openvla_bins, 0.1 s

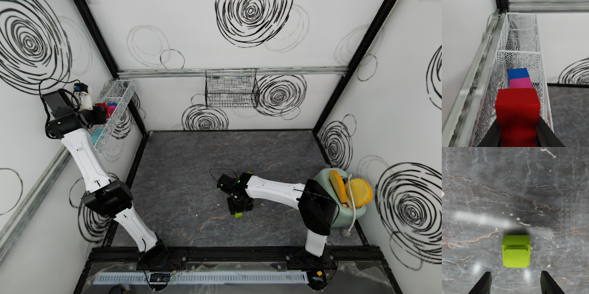R 82 291 834, 1 64 77, 98 -16 13, 49. L -491 -146 743, -7 -39 92, 100 -7 4, 31. Camera 885, -1 -64 -77

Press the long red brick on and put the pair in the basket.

128 128 128 128 128 128 137 128 128 128 128 128 128 0
